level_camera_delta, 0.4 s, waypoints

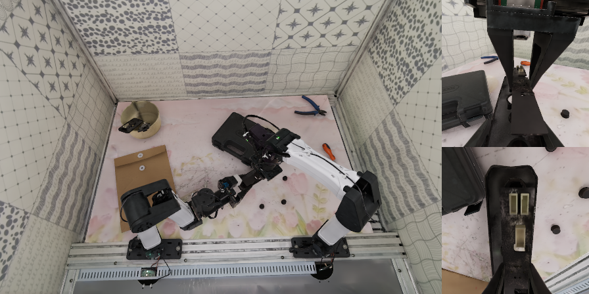R 128 826 375, -10 99 7, 57 11 -81, 24. L 68 848 346, 82 7 57, 57 5 -82, 49. Camera 977, -2 86 51, 100 2 0

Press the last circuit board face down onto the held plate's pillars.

R497512504497501498483 L500500500500499500475
